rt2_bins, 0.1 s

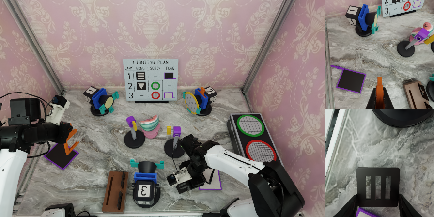R 152 -152 44, -13 24 -96, 92 39 -3, 59. L 268 293 283, 62 -18 -76, -27 -96 0, 8. Camera -127 -39 879, 63 -1 -77, -1 -100 1

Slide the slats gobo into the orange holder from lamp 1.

0 128 128 128 128 127 128 208 128 128 128 128 128 128 255
